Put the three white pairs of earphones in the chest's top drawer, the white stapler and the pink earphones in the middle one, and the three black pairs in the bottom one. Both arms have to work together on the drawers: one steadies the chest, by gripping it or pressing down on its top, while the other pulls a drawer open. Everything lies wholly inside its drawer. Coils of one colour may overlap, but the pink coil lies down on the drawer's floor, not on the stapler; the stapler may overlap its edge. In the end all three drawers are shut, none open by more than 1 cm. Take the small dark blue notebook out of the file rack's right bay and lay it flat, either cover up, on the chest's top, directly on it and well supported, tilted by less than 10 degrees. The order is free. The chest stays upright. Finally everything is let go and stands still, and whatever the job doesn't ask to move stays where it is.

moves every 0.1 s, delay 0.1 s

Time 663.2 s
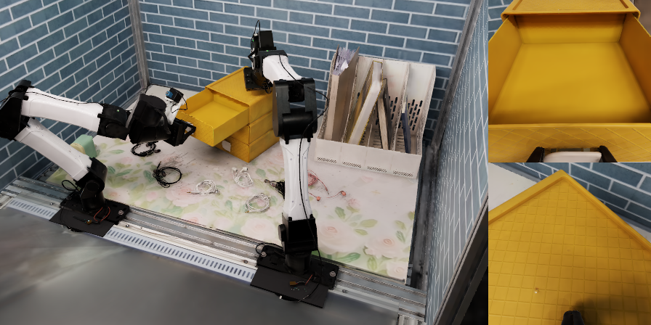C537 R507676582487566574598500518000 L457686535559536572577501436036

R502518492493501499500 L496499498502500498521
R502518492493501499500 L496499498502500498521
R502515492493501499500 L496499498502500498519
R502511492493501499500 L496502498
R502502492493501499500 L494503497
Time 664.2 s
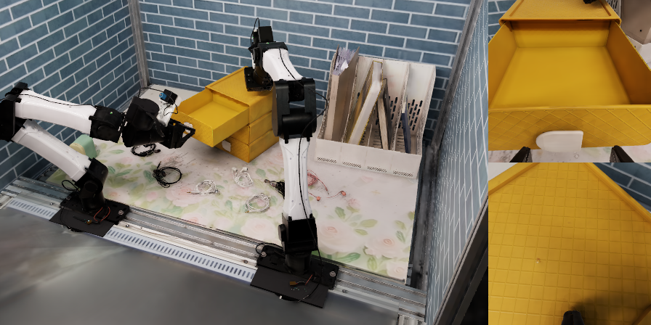C537 R508676576488576564598500518000 L456684529564532570574498433057

R504459471507504501500 L491529483498499506505
R505461468509505501500 L495533487498498506515
R506465468510506501500 L500536488497498505515
R507471465510507501500 L503541486497499505509
R505468479512506502500 L503530491497499502500
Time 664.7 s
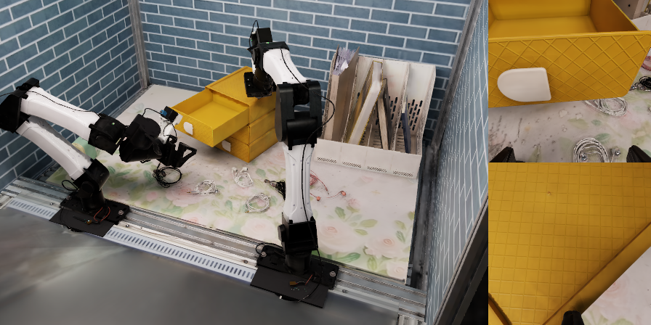C537 R508675559491581558599500516000 L455695520565538566571502429079

R505470482513506502519 L506526493496499500510
R504475481513506502519 L510524493496499499510
R504482473513506502514 L513533490495500501505
R502475485514505502500 L510527492496501501500
R502474488516506503520 L511526493494501500500
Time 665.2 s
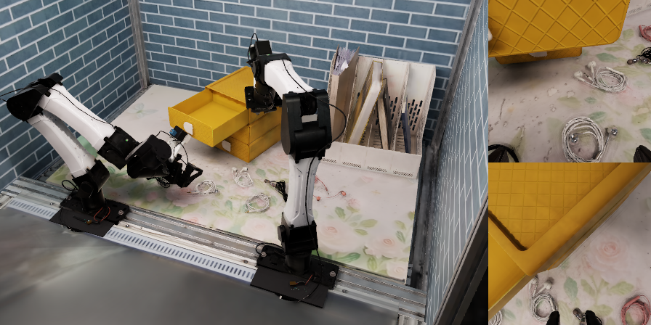C537 R509679543494583555599499512018 L458709517562544564570505429088

R501479488516506503520 L514524493493502499500
R502489478514507502511 L516533492493503502500
R501482488515506503500 L512527494494502502500
R501481492516507503518 L508514497495501499500
R500485492516507504518 L504504499495500497500
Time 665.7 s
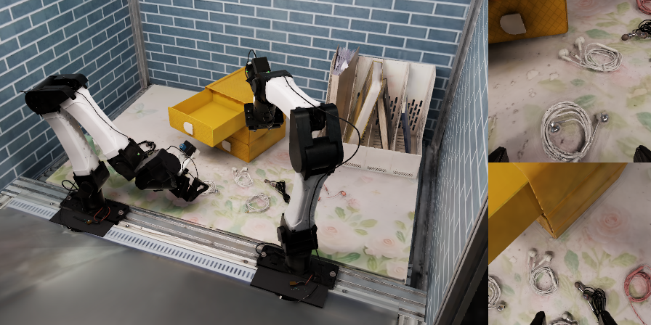C537 R510684530497583555600498509042 L463719514563549560567505426088

R499493485515507503510 L502502501496499498500
R499487493515506504500 L499504502
R499487495515507504519 L498504502
R499490495515507504519 L498504502
R498498487514507504510 L498504501
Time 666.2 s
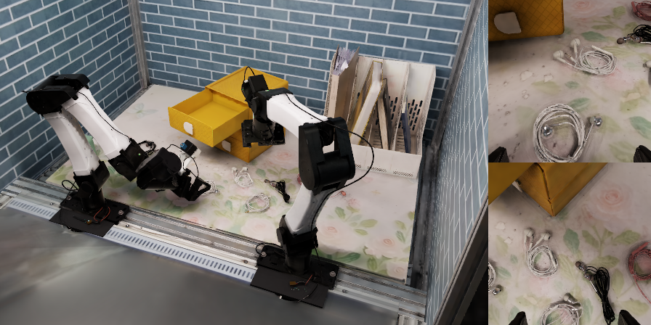C537 R510691518499583555600497506069 L464719514564549559568500426088

R498492494514507504500 L498503501
R497492497515508505516 L498503500
R496496497515509505516 L498502500
R496504490514508505509 L498502501
R497496498514508506500 L498502501
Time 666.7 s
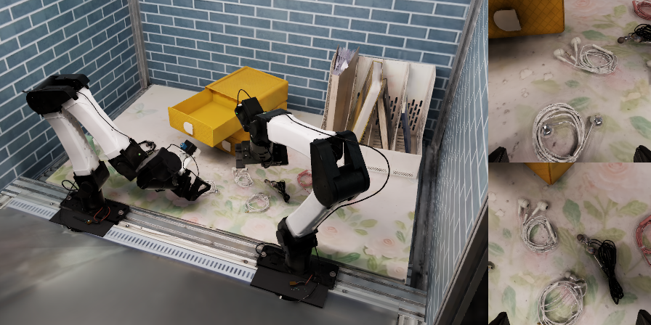C537 R509701507502584555600495504089 L464719514564550559568499427088

R497497501514509506500
R495500502515509507500
R493506497514509506500
R494500502514508507500
R493495508514509508500
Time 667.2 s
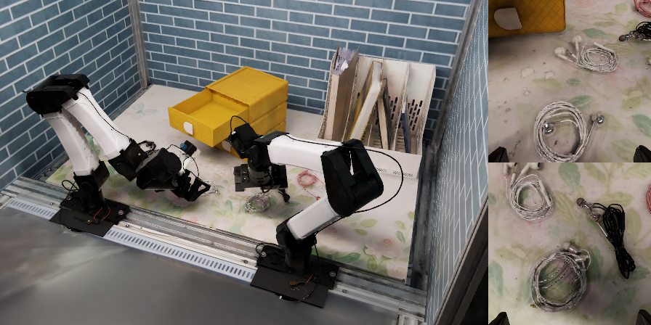C537 R509712497506584554600492501089 L463720514563550559568500427088

R493493512514509508500
R492493511514508508500
R492492512513507508500
R492490513513506508500
R491488515513506508500
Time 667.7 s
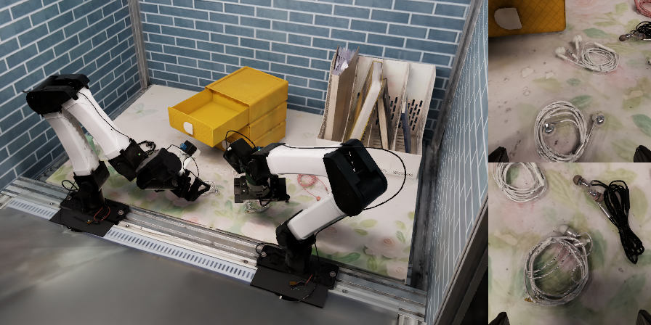C537 R509718493508583555600492497089 L463720514563550559568500427088

R490487515513505507500
R490487514512505507500
R491489514512505507500
R492489514511505507500
R492486515511504507500
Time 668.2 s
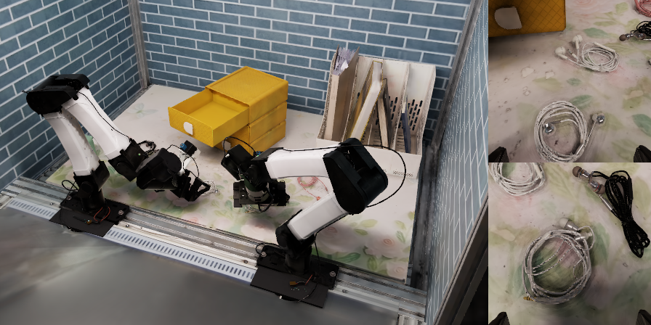C537 R509721492509582556600493495089 L463720514563550559568500427088

R491483517511504507500
R490482517511503507500
R491482517511503507500
R491482517511503506500
R491483515510503506500
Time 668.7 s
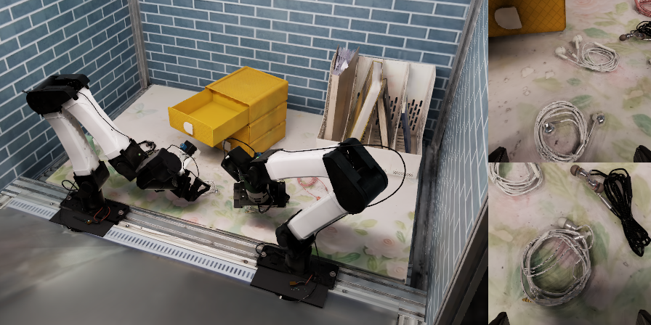C537 R509721493509582557600494493089 L463720514563551559568500427088

R492486512508502505500
R493489509506501504500
R495492506504500503500
R497495503
R499498500
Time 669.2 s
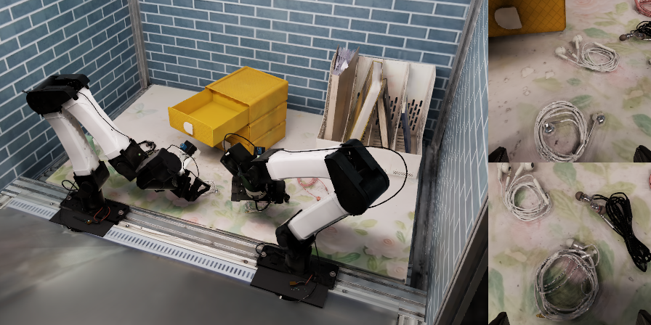C537 R507718496507577564600499490089 L463720514563551559568500427088

hold
hold
hold
R500504503499501499500 L502503502501502500500
R500508506499503499500 L504506505501505500500
R500517514499506500500 L510513510500508499500
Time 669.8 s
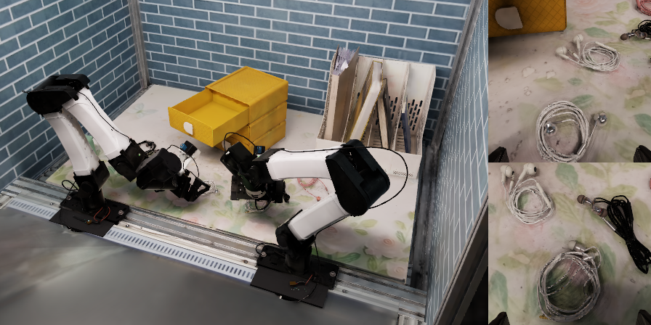C537 R507717496506577564600500491089 L463721515563551559568502427088

R501523520500509500500 L518516511499511498500
R502529520501509501500 L526516509498511496500
R501533517501507502500 L533512505498511493500
R502531510502505502500 L533506501498509491500
R502528507502503502500 L530503499498507490500
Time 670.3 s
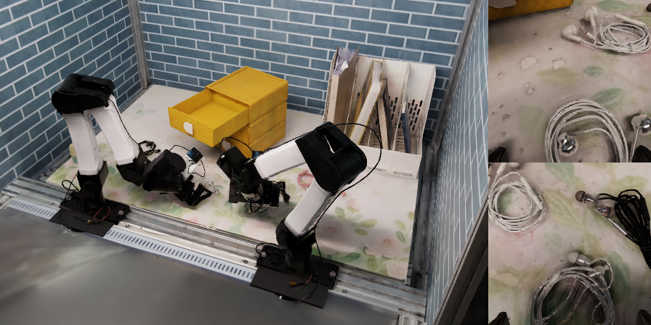C537 R507727502513578561599497483089 L465732522562554556564505424088

R501521504502502503500 L521505497499506494500
R503516503502502502500 L515506496499506497500
R503510501 L510506495499505500500
R504508499 L506505495499504502500
R506508497 L505505494499504502500
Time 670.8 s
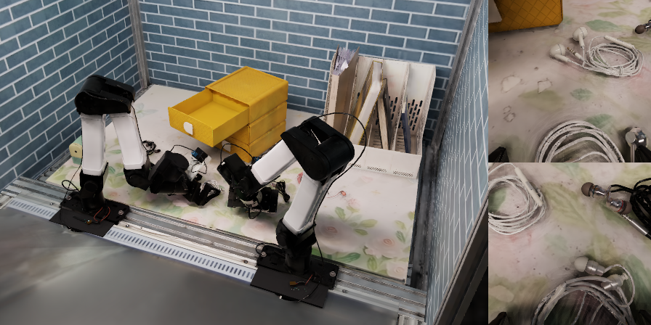C537 R505732504511576564598500482089 L471732523568548555563500422088

R507509496 L504505494498504502500
R508509495497501498500 L504506494498504502500
R508508495497501498500 L504506494498504502500
R506507495497500499460 L504505495499503502460
R504507494497500499460 L502505495498503502460
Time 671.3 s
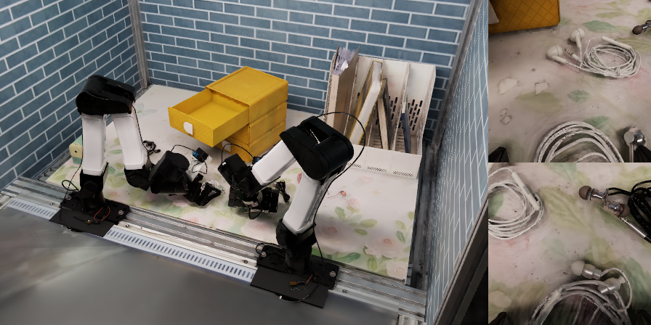C537 R506732505513575565598500480080 L472732523569548555562500422080

R501506495497499500460 L499506496498502503460
R500506494496499500460 L498505497498501502460
R500503494496499500460 L497503496498501502460
R500501494496499500460 L496500496499501502460
R499493492496499500490 L492494493
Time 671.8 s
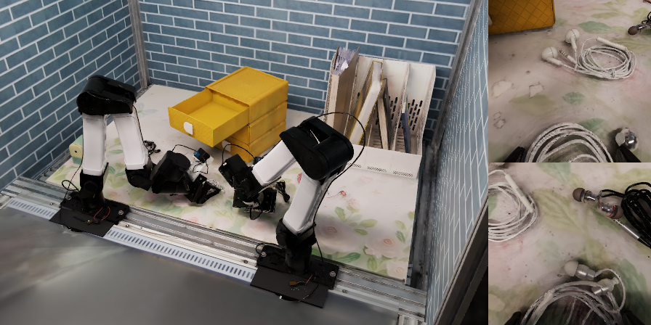C537 R507732505513575565598500480069 L472732523569548554561501421063

R499485490496498500490 L489487492
R497474486497499500490 L482478489
R493464485 L478470488
R491460484 L477467489501496497490
R496463482 L476470493502494497490
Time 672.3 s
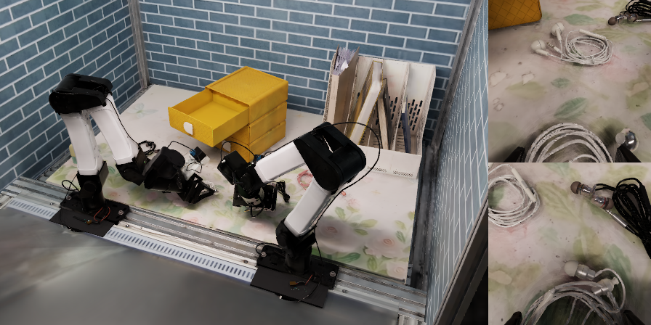C537 R506727500512578562598500482069 L468727516571553547555500417062

R502472484 L478480500502492499490
R504478488501503498490 L481486504503492499490
R504483495502503498490 L487490508503492498490
R502485500503502499490 L493489508503492496490
R500485504504502500490 L497487508503493494490
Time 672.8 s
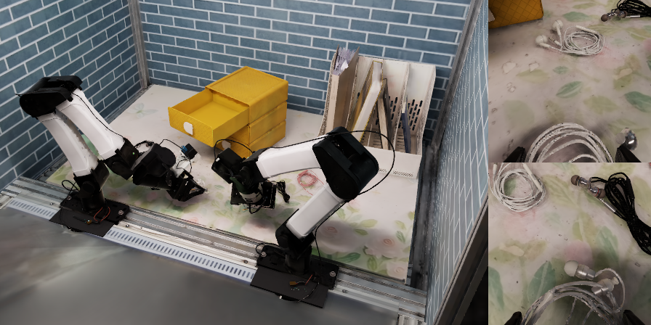C537 R506721494513579559598498482069 L462723513569556547555502416062

R498485506505501501490 L500485508503493492490
R497484507506501502490 L502483508502493491490
R496484507506501502490 L503483508502493491490
R496486506505501502490 L503484507502494491490
R498492504 L502488505502496493490
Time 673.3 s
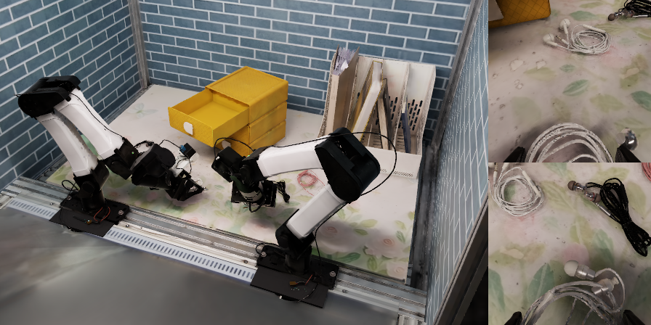C537 R506719494513578561598499481069 L461722514568555549558502418062

R500497501 L502492503502497495490
L501496502501499497490
L501498501
hold
hold
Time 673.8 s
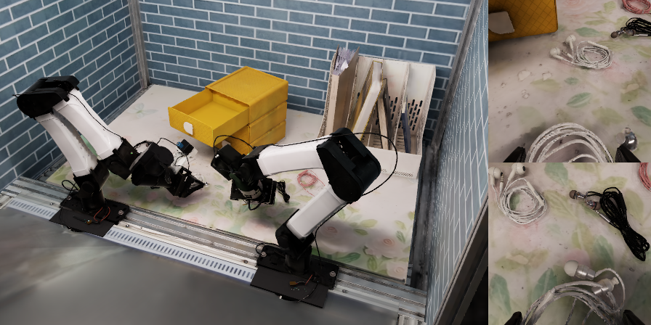C537 R506717495513577562598499480069 L462720515569550552560500420062

hold
R499495501
R499490503501500500490
R498475507503499499490
R498464510505499498490
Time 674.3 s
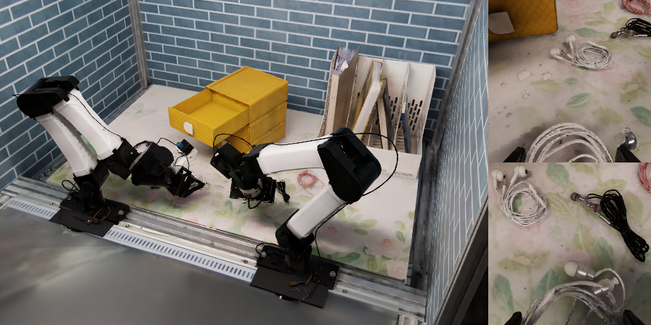C537 R505715496513577563598500480069 L462719515569550552560500420062

R497449516507499497490
R498441520508499495490
R497438524508500494490
R496439527508500492490
R492445531507500491490
